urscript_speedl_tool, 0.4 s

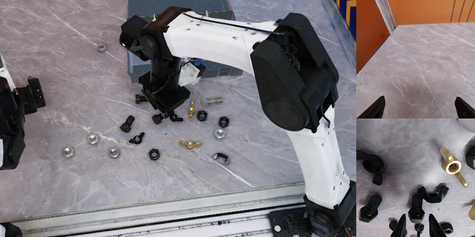R -35 666 394, -8 99 -8, 67 0 -74, 31. L -389 627 437, -37 37 85, 93 13 35, 95. Camera 706, 0 87 49, 100 0 0

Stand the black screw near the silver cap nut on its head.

speedl(in_tool([0.002, 0.002, 0.032, 0.00, -0.06, 0.02]), a=5) # right
rq_move(174) # right
speedl(in_tool([0.000, 0.000, 0.000, 0.00, 0.00, 0.00]), a=5) # left
rq_move(0) # left
